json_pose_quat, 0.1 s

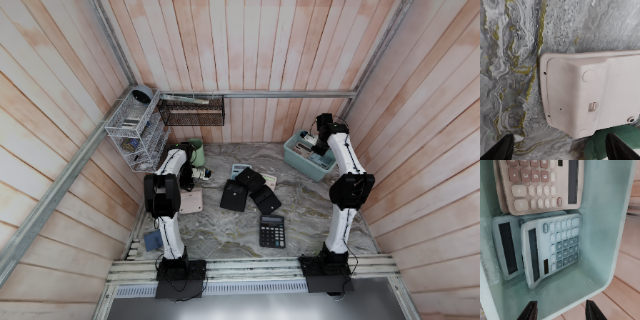R 496 -372 212, 38 -31 -87, 62 -62 49, 38. L 382 315 87, -5 5 -100, -100 -9 5, 76. Camera -120 66 893, 63 -2 -78, -3 -100 0
{"right": {"position": [0.496, -0.372, 0.212], "rotation": [0.224, 0.892, 0.375, 0.119], "gripper": 0.038}, "left": {"position": [0.382, 0.315, 0.087], "rotation": [0.000, 0.737, -0.675, -0.035], "gripper": 0.076}}

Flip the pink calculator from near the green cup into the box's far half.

{"left": {"position": [0.366, 0.309, 0.080], "rotation": [0.104, 0.732, -0.666, -0.100], "gripper": 0.087}}
